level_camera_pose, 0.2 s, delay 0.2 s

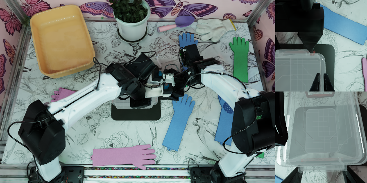R 98 778 325, -65 76 -2, -2 1 100, 69. L 45 748 265, 42 91 -2, 2 -3 -100, 9. Camera 864, 1 93 38, 100 -1 0
R524694331435576498498501600069 L511687316542591498502497400009

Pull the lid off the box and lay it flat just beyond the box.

R525694332436577499498500600056 L512681317544590500502500400000
